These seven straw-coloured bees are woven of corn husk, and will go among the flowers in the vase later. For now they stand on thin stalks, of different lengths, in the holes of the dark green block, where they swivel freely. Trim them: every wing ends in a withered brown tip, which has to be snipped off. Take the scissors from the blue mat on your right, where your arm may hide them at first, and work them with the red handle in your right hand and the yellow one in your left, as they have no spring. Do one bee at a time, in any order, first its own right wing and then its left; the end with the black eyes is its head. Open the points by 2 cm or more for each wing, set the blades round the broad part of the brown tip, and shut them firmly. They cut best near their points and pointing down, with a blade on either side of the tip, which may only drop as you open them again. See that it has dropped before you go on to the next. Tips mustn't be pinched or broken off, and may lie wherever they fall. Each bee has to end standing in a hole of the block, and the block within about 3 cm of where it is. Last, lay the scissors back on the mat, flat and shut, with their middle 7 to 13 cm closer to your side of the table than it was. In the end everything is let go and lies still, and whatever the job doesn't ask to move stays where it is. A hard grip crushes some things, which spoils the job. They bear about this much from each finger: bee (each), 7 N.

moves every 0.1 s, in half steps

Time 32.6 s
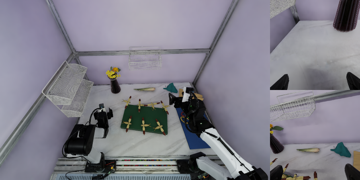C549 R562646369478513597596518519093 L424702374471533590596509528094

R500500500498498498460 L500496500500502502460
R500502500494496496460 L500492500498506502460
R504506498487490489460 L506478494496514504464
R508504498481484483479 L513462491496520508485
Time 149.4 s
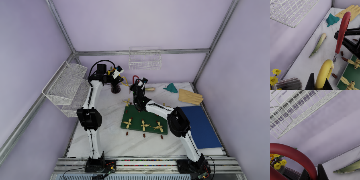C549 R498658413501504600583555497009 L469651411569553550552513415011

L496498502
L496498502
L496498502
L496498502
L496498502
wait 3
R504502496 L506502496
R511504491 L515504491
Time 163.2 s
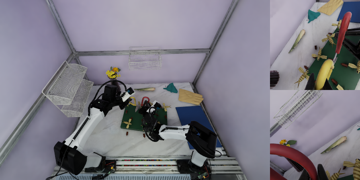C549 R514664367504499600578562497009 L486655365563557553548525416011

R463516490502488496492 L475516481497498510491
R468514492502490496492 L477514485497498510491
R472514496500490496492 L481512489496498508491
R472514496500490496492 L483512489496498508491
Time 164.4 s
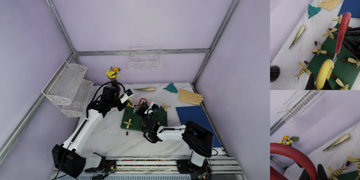C549 R509666365500498600579561501009 L482656363560560553549525417011

hold
hold
hold
hold
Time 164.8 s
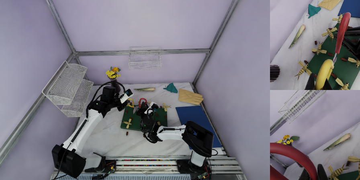C549 R509666365499498600580561502009 L482656363559560553549525417011

R504500500 L508498496502502504491
R508498498502500502492 L512494497504500508491
R514494497504496504492 L527484490505498516491
R520490495508494506492 L535476488509494525491
R526480494510494509492 L547464487510492533491
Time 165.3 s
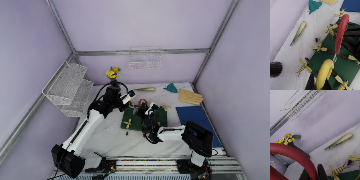C549 R509667364496496600579561506009 L484656361551565556549531419011

R533472492512492509492 L555458487512490535491
R536470494514492507492 L561458487514488537491
R534470494514490507492 L563460486514486539491
R532472494514488507492 L563464486514484541491
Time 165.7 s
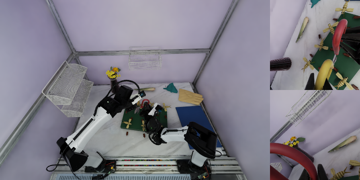C549 R513663363491490599576564513009 L493651358533571562545545423011

R532474494514488507492 L565468486514484543491
R530476494514488507492 L563472488514484541491
R527478492514488507492 L557476487512482541491
R518484493512490505492 L543484488510486531491
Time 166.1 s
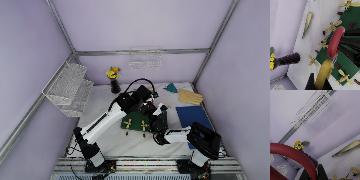C549 R519660363489482598571567521009 L504646357514572567538559429011

R510488493508490500492 L529492490509488523491
R498498494502492492492 L513506491503490514491
R496504496501494488492 L508510494499492510491
R498506496499498486492 L508514498500494508524
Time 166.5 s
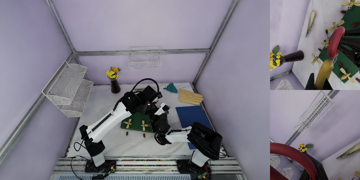C549 R520658363487478597568569525009 L505644355508571570537563432013

R498506496499498486492 L508514498500496508524
R500506498499500488492 L510514499500496506519
R504496498 L516510499
R508486498502502506492 L516506499
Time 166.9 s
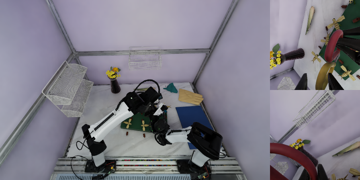C549 R519661362484481597574563525009 L505646355504572569534564431033

R508484498502502508492 L510500501
R508486498502502508492 L504490496
R506494500502502506492 L503482490
R504500500 L501472474
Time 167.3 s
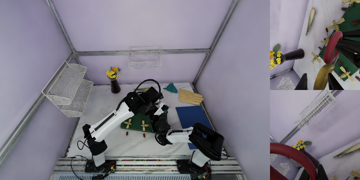C549 R519659362484480597573563525009 L506644354505571570536564432033

L498466462
R508500500496500506492 L479464455
R510500501494498508492 L459466454
R516500501487496509492 L448476461496498506500
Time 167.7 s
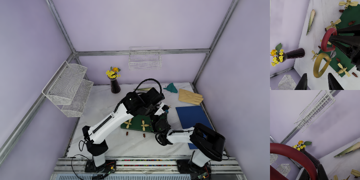C549 R520659362484481597571566525009 L505639349505571570536564432033

R518500499483494511492 L446470465
R524506501475490511492 L457468474
R526512501469488510492 L469472482
R526522501465484508492 L481482489
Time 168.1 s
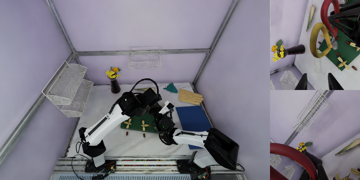C549 R526654361484487598564574521009 L501636346504572569535564432033

R524532499461482508492 L486488491
R526542499458480506492 L488488493
R528548498456480503492 L488488493
R534548496452478503492 L490488493
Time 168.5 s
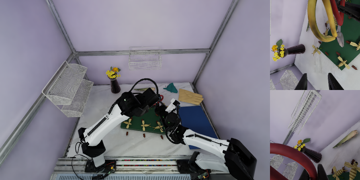C549 R533655362478501597557581513009 L500636345504572570535564432033

R539546492452478503492 L492492494
R545542491450476505492 L496498498
R545532487452474507492
R545526485454474507492 L502506500
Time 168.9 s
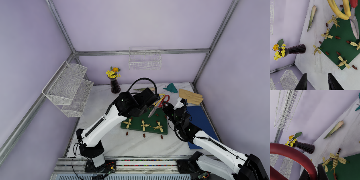C549 R544660361471520594554584498009 L499634345505571570536564432033

R543526480456472505492 L502506500
R541528478456470503492 L502506500
R541528476458470502492 L502506500
R542526472460468500492 L502504500
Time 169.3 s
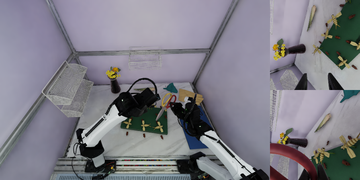C549 R557664361465539585552584483009 L499634345505571570536564432033

R542524470462466498492
R546524469464464496492
R548530469464460494492
R528530470470464494492
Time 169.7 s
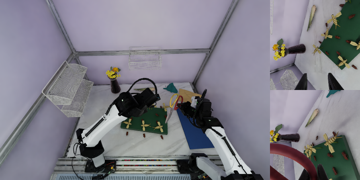C549 R570668359460553575554579473009 L499635345505571570536564432033

R528534468472462492492
R532534466473460490492
R530524472478464493492
R536528472478466491492
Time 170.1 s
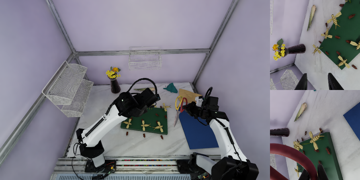C549 R579673357457565563562572468009 L499635345505571570536564432033

R536534464477462489492
R532530468478464491492
R542536466477464489492
R540540462477460487492
